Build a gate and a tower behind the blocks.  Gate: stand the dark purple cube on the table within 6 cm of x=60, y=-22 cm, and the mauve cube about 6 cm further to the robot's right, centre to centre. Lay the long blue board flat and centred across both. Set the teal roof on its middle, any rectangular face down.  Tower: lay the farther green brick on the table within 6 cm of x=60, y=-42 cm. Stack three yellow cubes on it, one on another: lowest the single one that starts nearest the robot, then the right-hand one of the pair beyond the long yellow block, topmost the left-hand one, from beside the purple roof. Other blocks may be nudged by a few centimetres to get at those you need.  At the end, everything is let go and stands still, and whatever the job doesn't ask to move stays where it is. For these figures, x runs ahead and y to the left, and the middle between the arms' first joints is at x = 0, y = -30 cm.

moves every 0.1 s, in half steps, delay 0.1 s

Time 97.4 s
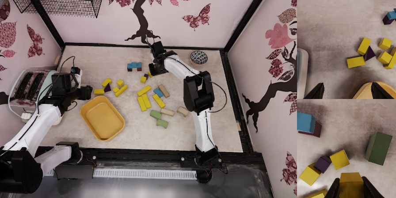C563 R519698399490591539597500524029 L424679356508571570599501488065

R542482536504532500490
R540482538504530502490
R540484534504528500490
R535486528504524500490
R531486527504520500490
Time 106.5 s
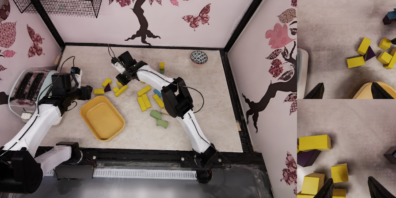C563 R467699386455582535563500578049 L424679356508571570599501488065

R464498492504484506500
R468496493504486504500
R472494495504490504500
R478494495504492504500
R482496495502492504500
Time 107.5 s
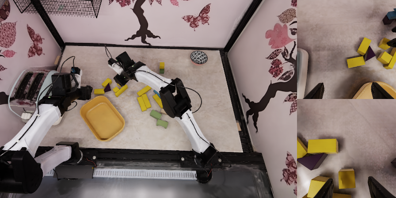C563 R462699385451581534558500582049 L424679356508571570599501488065

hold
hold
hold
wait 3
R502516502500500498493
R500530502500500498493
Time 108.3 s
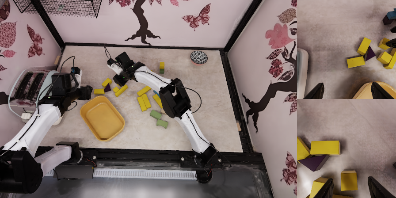C563 R462699385451580534557500582047 L424679356508571570599501488065

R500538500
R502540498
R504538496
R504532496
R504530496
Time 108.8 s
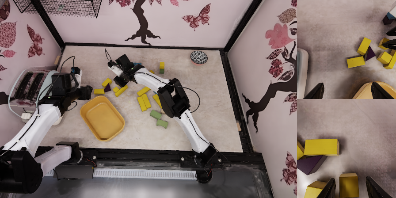C563 R461704386451580534557500582043 L424679356508571570599501488065

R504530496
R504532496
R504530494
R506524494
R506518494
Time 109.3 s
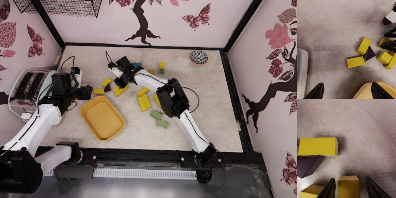C563 R461707386450580534557500582043 L424679356508571570599501488065

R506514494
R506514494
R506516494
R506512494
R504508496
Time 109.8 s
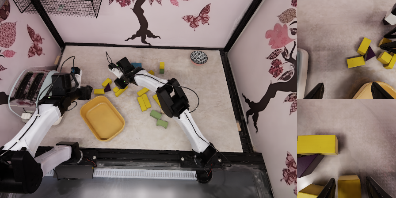C563 R462709385451580534557500582043 L424679356508571570599501488065

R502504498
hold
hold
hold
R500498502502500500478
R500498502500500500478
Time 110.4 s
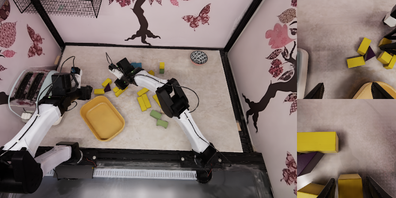C563 R462709385451581534557500582033 L424679356508571570599501488065

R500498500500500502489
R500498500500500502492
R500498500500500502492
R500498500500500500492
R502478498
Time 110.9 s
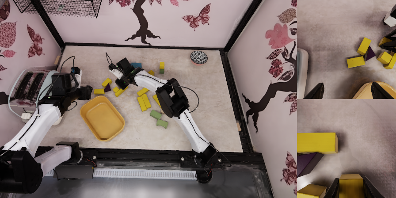C563 R462709385451580534557500582030 L424679356508571570599501488065

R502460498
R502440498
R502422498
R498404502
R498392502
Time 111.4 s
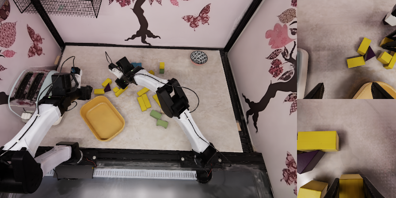C563 R462707385453582532557501582030 L424679356508571570599501488065

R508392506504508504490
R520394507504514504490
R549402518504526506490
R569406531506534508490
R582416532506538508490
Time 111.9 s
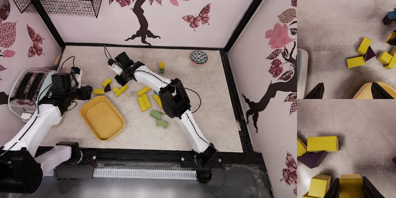C563 R466698384456583533561501579030 L424679356508571570599501488065

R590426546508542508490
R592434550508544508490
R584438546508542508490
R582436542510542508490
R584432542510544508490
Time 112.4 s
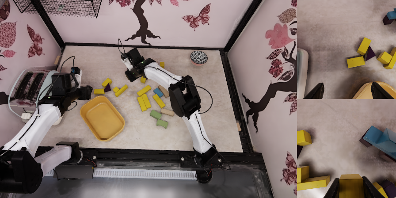C563 R483696390466584542578500563030 L424679356508571570599501488065

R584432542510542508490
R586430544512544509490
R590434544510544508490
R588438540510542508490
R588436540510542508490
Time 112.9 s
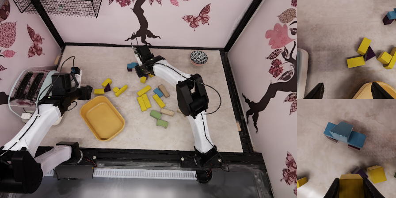C563 R499693397477583550590499543030 L424679356508571570599501488065

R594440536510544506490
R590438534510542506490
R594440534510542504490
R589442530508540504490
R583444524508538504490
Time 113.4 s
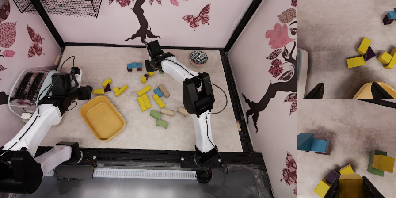C563 R513691403487583555597499523030 L424679356508571570599501488065

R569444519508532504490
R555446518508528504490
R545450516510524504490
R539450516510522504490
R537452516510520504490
